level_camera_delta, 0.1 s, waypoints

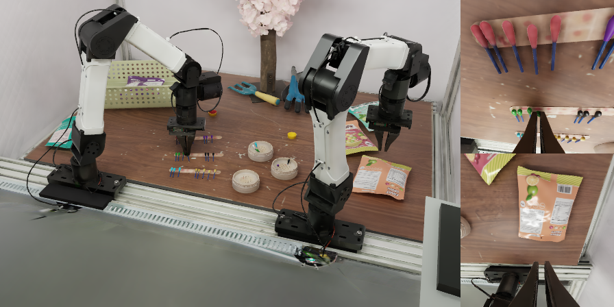R 370 688 1058, 1 100 4, 95 1 -30, 11. L -125 809 1220, -2 99 -12, 100 2 -2, 5. Camera 828, 0 56 83, 100 0 0

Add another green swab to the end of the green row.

R499500500500502500501 L502500500499518497498
